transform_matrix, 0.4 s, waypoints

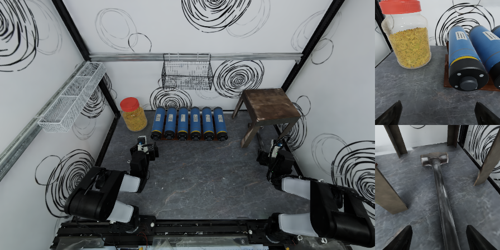R 362 -357 74, 88 -11 -47, -14 -99 -4, 71. L 355 306 102, 96 15 -23, 14 -99 -4, 93. Camera -74 57 798, 64 3 -77, 5 -100 0
right matrix: 0.461 -0.142 0.876 0.362 -0.103 -0.989 -0.106 -0.357 0.882 -0.041 -0.470 0.074; gripper: 0.071
left matrix: 0.238 0.141 0.961 0.355 -0.006 -0.989 0.147 0.306 0.971 -0.040 -0.234 0.102; gripper: 0.093

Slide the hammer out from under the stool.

right matrix: 0.601 -0.055 0.797 0.361 -0.043 -0.998 -0.037 -0.364 0.798 -0.012 -0.603 0.071; gripper: 0.070
